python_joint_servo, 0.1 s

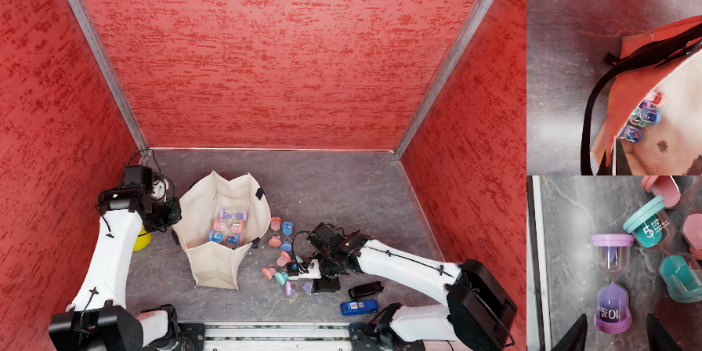R joints 45 77 41 -44 -15 -46, 143 -111 60, -5 28 -96, 100 5 -4, 54. L joints 9 71 67 -63 17 -11, 278 294 206, 41 -24 -88, 20 -92 34, 2. Camera -120 58 888, 63 -2 -77, 0 -100 2
right.servo_j([0.780, 1.349, 0.722, -0.774, -0.256, -0.810])
right.gripper.move(0.054)
left.servo_j([0.153, 1.235, 1.169, -1.099, 0.304, -0.201])
left.gripper.move(0.002)

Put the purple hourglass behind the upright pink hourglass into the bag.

right.servo_j([0.790, 1.311, 0.702, -0.742, -0.269, -0.805])
right.gripper.move(0.055)
left.gripper.move(0.000)
